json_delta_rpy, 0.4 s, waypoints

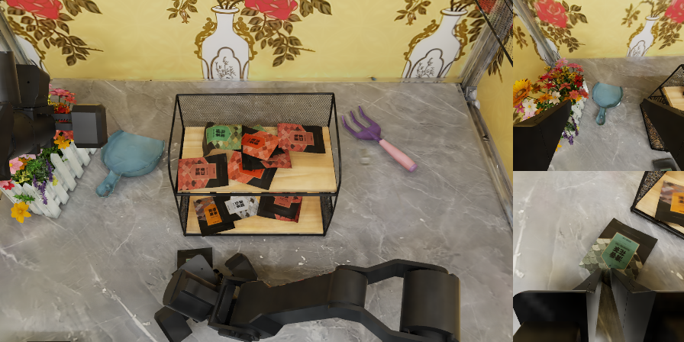R 181 108 16, 52 42 -75, 63 -78 0, 11. L 354 310 299, 77 2 -64, 0 -100 -2, 86. Camera -108 -2 812, 58 0 -82, 0 -100 1

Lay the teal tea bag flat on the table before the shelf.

{"right": {"position": {"x": -11.7, "y": 6.2, "z": 21.1}, "rotation": {"roll": -0.9, "pitch": 0.3, "yaw": 2.1}, "grip": 0.13}}
